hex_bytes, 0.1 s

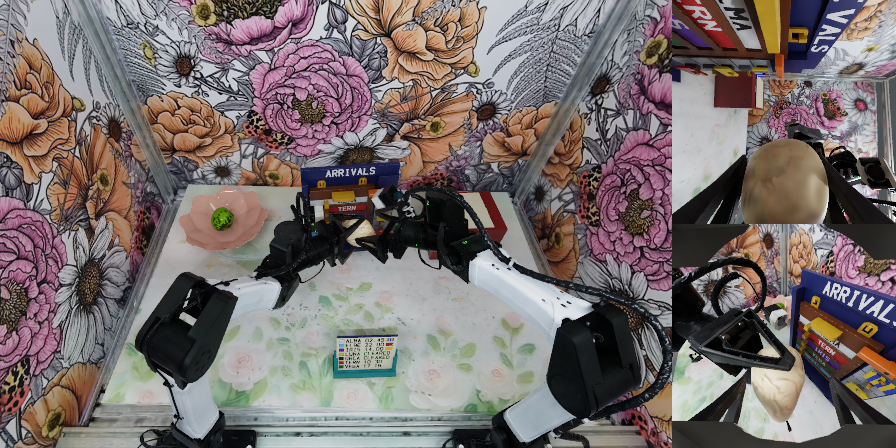R 91 634 532, -79 39 48, 51 -2 86, 91. L 63 652 539, 86 0 51, 0 -100 0, 67. Camera 887, 1 76 65, 100 -2 0

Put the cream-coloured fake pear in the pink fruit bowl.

78390978E7B37427450FE84B7E078385D79C8B34CD
